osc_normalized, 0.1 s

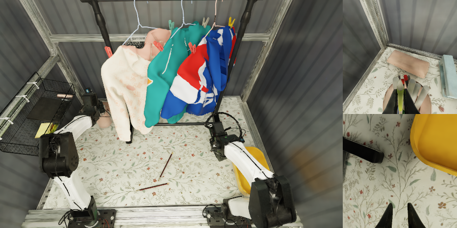R 277 -302 98, 35 -23 -91, -90 -34 -27, 21. L 546 390 170, 78 37 -51, 39 -92 -7, 7. Camera -125 -58 889, 64 0 -77, -2 -100 -1

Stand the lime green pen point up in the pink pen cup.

[0.000, 0.000, 0.000, 0.000, 0.000, 0.000, 0.52, 0.003, 0.000, 0.001, 0.000, 0.000, 0.000, 1.00]
